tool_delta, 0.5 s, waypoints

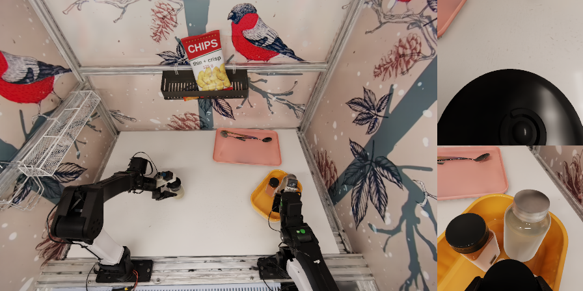R 273 770 376, 22 52 82, 97 -1 -25, 40. L -210 806 431, 79 59 17, 13 10 -99, 60. Camera 883, -1 76 65, 100 1 0

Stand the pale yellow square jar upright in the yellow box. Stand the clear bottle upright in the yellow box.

R495499507502503500485 L512500494499499499484
